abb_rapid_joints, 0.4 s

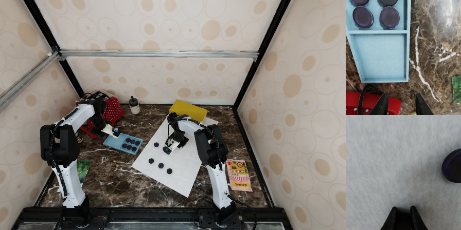R joints 27 126 93 -56 1 -115, 376 -121 18, 2 0 -100, 63 78 1, 20. L joints 1 119 100 -72 0 109, 393 305 95, -2 0 -100, -95 32 2, 35. Camera -115 -70 845, 67 -2 -74, -1 -100 2
T_ROB_R: MoveAbsJ [26.5,126.4,93.4,-56.0,0.6,-115.1], vmax, fine, tool0;
T_ROB_R: g_MoveTo 19.8;
T_ROB_L: MoveAbsJ [0.7,118.6,99.6,-71.9,0.2,108.9], vmax, fine, tool0;
T_ROB_L: g_MoveTo 35.4;

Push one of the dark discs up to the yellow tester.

T_ROB_R: MoveAbsJ [17.0,137.6,112.3,-63.8,0.9,-115.0], vmax, fine, tool0;
T_ROB_R: g_MoveTo 19.3;
T_ROB_L: MoveAbsJ [0.7,118.6,99.6,-71.9,0.3,108.9], vmax, fine, tool0;
T_ROB_L: g_MoveTo 36.0;
